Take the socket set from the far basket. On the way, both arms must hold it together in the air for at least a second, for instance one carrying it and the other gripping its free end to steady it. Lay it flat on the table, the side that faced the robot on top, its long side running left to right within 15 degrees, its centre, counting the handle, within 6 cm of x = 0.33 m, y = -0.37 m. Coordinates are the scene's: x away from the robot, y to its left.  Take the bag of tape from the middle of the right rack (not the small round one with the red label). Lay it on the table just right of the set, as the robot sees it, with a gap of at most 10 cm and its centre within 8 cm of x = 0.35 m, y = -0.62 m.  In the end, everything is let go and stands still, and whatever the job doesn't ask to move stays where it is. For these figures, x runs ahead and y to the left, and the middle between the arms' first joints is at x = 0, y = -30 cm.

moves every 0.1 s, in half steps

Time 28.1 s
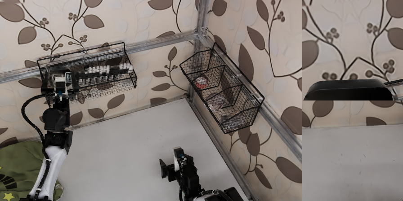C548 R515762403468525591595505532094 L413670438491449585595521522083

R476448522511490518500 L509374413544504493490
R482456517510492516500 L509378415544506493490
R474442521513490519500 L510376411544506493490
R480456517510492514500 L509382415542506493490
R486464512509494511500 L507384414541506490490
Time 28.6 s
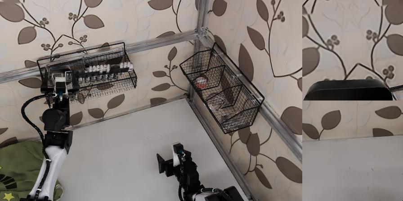C548 R512756405463519591593509536094 L414668437492446584595521523083

R481452515512490516500 L508376410541506490490
R483458513510492514500 L508378410541506490490
R486460512509494511500 L506378411541506490490
R491470508508496509500 L506378411541504490490
R494478506506496508500 L504378411541504490490
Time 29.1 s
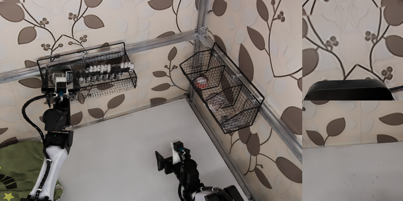C548 R511753406460515590591512539094 L414668437493446584595522522083

R494478506504496506500 L501378412541504490490
R494480506504498506500 L501378412541504490490
R496484505504498506500 L501382414539504490490
R486466510507494511500 L499384413537504491490
R479444514512488516500 L498394422532502492490
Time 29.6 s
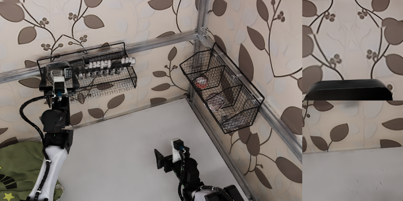C548 R509749408457511590590515541094 L416657430493438578596518523083

R470422520517484520500 L498418436525502493490
R467414517518482521500 L498450460514500496490
R467414512518480521500 L502482482
R477444507512484514500 L500510506
R478444503512484514500 L503520518492498499490
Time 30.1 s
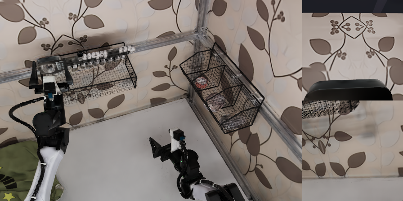C548 R504733411448494585583520552094 L416641418493427568596512523083

R476440503512482516500 L503526522489498501490
R480448502511484512500 L502530526487498500490
R480436502513482513500 L501524521485496499490
R479434500515480513500 L501520517485496499490
R484448499509484511500 L500520519485496499490
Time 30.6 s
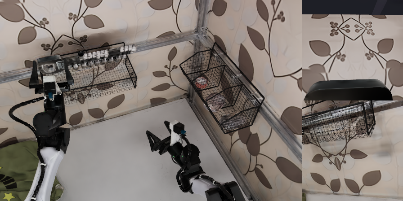C548 R500720412440481578574522563094 L417640416492427568597512523083

R480442496511482510500 L501522515482496498490
R480436491513480511500 L503530518475496498490
R485448495511484510500 L501540528475496498490
R485444493512482508500 L505546525471496499490
R484442491512480508500 L508554521469496498490
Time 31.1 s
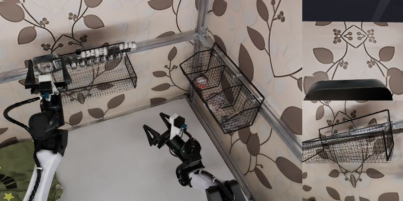C548 R497708411433469568565520574094 L418634410491429570597510523083

R483430486516476509500 L510564520465498497490
R481422481518474510500 L512562516465502497490
R482428477516474507500 L504564514467506498490
R485432476515474505500 L496568513469510498490
R485438476514476502500 L491574516469514498490
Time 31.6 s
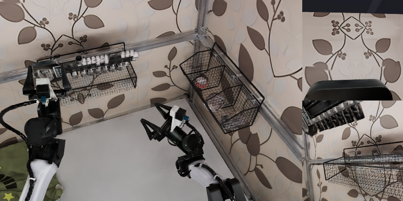C548 R494691406425456549550511586094 L419635404491437578598510519083

R487444477513476500500 L494580519471518499490
R487454477511476499500 L491584522470520501490
R488458479509478499500 L486586525468520500490
R490464480509480497500 L486588525468520500490
R490466480508480496500 L486588523469520498490
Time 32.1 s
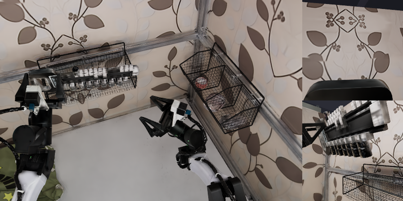C548 R492679400420450533538500593094 L417638399499443582599510508083

R493472483506482496500 L489588520469522498490
R492478487504484495500 L491586522469522498490
R493490496499490496500 L491582529471516499490
R494496500496492494500 L491582533472514497490
R494500504493494496500 L490586537472514497490
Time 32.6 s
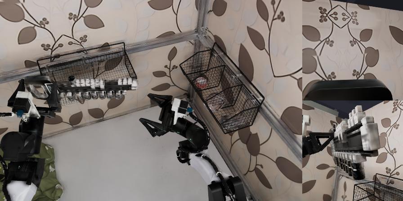C548 R491672394416449518528489595094 L415640393509449585599510496083

R496498507493494496500 L489592541471512499490
R497500510492496498500 L488592544471510499490
R496502511492496498500 L488590544471508499490
R496502511491496495500 L488588542472508497490
R496500511491496495500 L486588542472506497490
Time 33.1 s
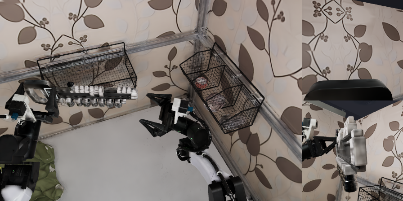C548 R491669392415449512523484596094 L415642391514452587599510489083

R498502514490498497500 L486584544474504496490
R498508518488500498500 L487582546476502496490
R497512522485500499500 L488582551476500496490
R498512525485502499500 L487582553475500498490
R498512527485502499500 L486582554475498498490
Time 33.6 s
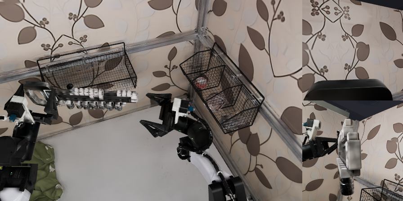C548 R491668390414450510522482596094 L415642390516453587599510487083

R498512527484502499500 L485582554476498496490
R498512527485502499500 L488576551478498497490
R498508520487502500500 L491560541484498499490
R499504515491502501500 L496538532490500499490
R501500509 L499524523
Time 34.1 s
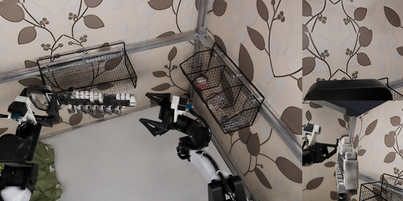C548 R491670393413452513521487597094 L413651394515461591599508487083

R503498505 L499514516
L500504506
L500496500
L501492496
L501492496
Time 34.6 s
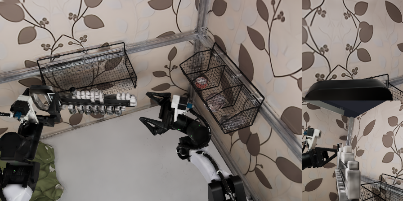C548 R491670394414451514522489597094 L413653396515463592599507487083

L501492496
L501492496
L501492496
L501492496
L501492496
L501492496
R487498500501496498500 L501492496
R476496503500494500500 L501492496
R458494505500490500500 L501492496
R444494505501486498500 L501494496
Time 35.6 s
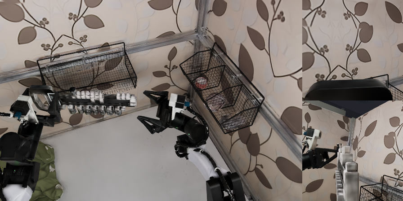C548 R489669395414451512521488597094 L413653396515463592599507487083

R437492505501484498500 L501494496
R438492509501484498500 L501494498
R445496507499486497500 L501496498
R452498505499488497500
R468500500499492497460
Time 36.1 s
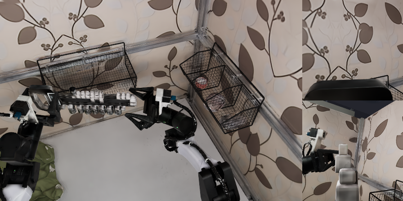C548 R478668397413450503511488599084 L413653396515462591599507487083

R482500498499496497460
R490500497499498497460
R490500497499498497460
R490500497499498497460
R492500498499500497461
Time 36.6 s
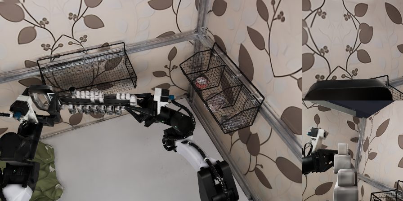C548 R477668397413451502510488599040 L413653396515462591599507487083

R492500498499500497461
R492500498498500499461
R494502498 L503496499
R496502499
hold
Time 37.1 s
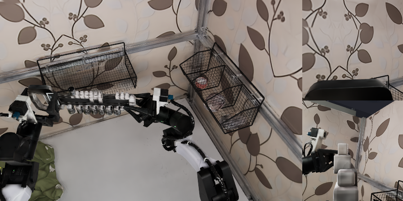C548 R476668397413451502510488599040 L412653396515462591599507486083

hold
R499518497490498499490 L501514503491498501490
R499534496481498500490 L503530505483498501490
R502562494466498500490 L505558512468498502490
R502580492456498498490 L503576516455498502490
R504588489450498498490 L506588513449496502490
